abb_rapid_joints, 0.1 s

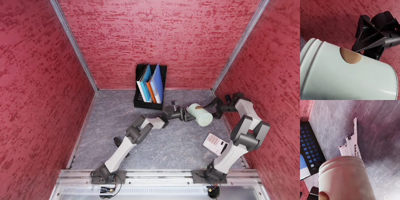R joints -27 110 90 -57 -44 21, 383 -355 153, 46 55 -70, -49 -50 -71, 73. L joints -47 145 98 51 33 -51, 353 -251 120, 17 -98 6, -66 -7 75, 70. Camera -103 61 880, 63 -1 -77, 0 -100 1
T_ROB_R: MoveAbsJ [-26.8,110.5,90.3,-57.2,-43.8,21.2], vmax, fine, tool0;
T_ROB_R: g_MoveTo 72.8;
T_ROB_L: MoveAbsJ [-47.2,145.3,98.2,51.1,33.0,-50.6], vmax, fine, tool0;
T_ROB_L: g_MoveTo 70.0;

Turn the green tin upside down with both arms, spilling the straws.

T_ROB_R: MoveAbsJ [-27.4,105.0,81.1,-60.8,-45.6,25.9], vmax, fine, tool0;
T_ROB_R: g_MoveTo 71.9;
T_ROB_L: MoveAbsJ [-49.2,142.0,95.8,53.2,28.1,-54.2], vmax, fine, tool0;
T_ROB_L: g_MoveTo 71.1;
